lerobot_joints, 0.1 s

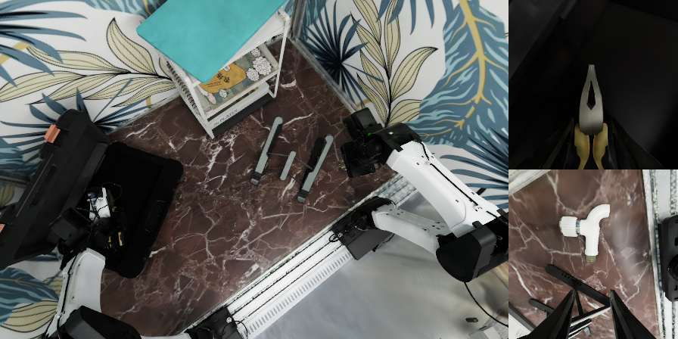R joints -11 66 47 -67 6 100, 174 -352 103, 3 -11 -99, -93 35 -7, 49. L joints 10 116 70 -11 10 29, 475 357 28, 55 -8 -83, -34 -93 -13, 47. Camera 177 24 814, 20 -16 -97, -56 -83 2
{"right_j1.pos": -10.8, "right_j2.pos": 66.4, "right_j3.pos": 46.6, "right_j4.pos": -66.6, "right_j5.pos": 6.1, "right_j6.pos": 100.0, "right_grip.pos": 53, "left_j1.pos": 9.9, "left_j2.pos": 115.7, "left_j3.pos": 70.4, "left_j4.pos": -11.3, "left_j5.pos": 9.8, "left_j6.pos": 29.5, "left_grip.pos": 51}

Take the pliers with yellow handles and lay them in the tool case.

{"right_j1.pos": -15.7, "right_j2.pos": 72.2, "right_j3.pos": 42.6, "right_j4.pos": -60.2, "right_j5.pos": 8.8, "right_j6.pos": 99.0, "right_grip.pos": 52, "left_j1.pos": 9.9, "left_j2.pos": 115.7, "left_j3.pos": 70.4, "left_j4.pos": -11.3, "left_j5.pos": 9.8, "left_j6.pos": 29.5, "left_grip.pos": 69}
